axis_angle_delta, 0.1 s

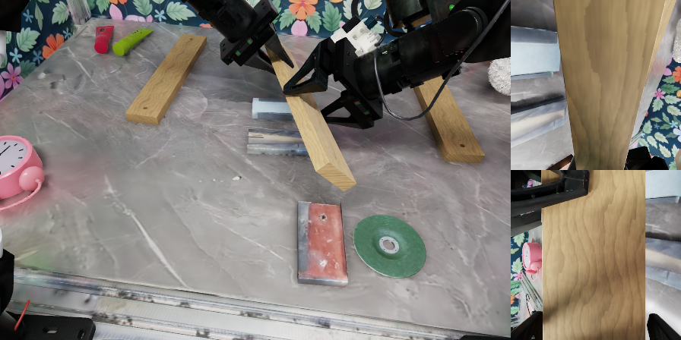R 312 -39 125, 28 72 -64, 14 -69 -71, 76. L 401 -3 130, 4 -71 -71, 15 -70 70, 19. Camera -104 28 419, 69 1 -73, 4 -100 2

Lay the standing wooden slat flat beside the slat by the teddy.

right position: 0.0 0.0 0.0; rotation: 0.81 -0.14 0.57 0.1; gripper: 3.3
left gripper: 0.0
